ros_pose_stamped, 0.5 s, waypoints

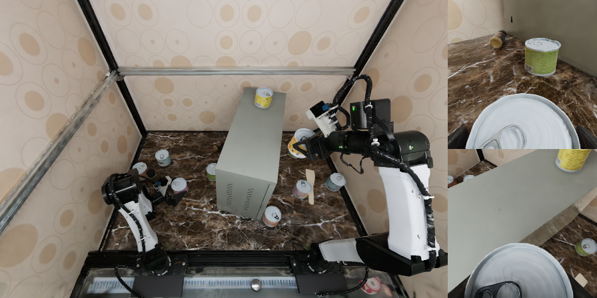R 272 -198 442, 63 46 -62, 60 -80 1, 75. L 331 281 44, 65 -75 -16, -75 -66 2, 92. Camera -127 69 872, 65 -2 -76, -1 -100 1
right_pose: {position: {x: 0.2724, y: -0.1975, z: 0.4423}, orientation: {x: -0.855, y: -0.285, z: -0.414, w: 0.132}}
right_gripper: {position: 0.0747}
left_pose: {position: {x: 0.3313, y: 0.2810, z: 0.0444}, orientation: {x: 0.697, y: -0.309, z: 0.585, w: 0.275}}
left_gripper: {position: 0.0924}

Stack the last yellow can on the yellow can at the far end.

right_pose: {position: {x: 0.2414, y: -0.0684, z: 0.4623}, orientation: {x: -0.798, y: -0.373, z: -0.435, w: 0.187}}
right_gripper: {position: 0.0614}
left_pose: {position: {x: 0.3315, y: 0.2809, z: 0.0448}, orientation: {x: 0.695, y: -0.311, z: 0.587, w: 0.273}}
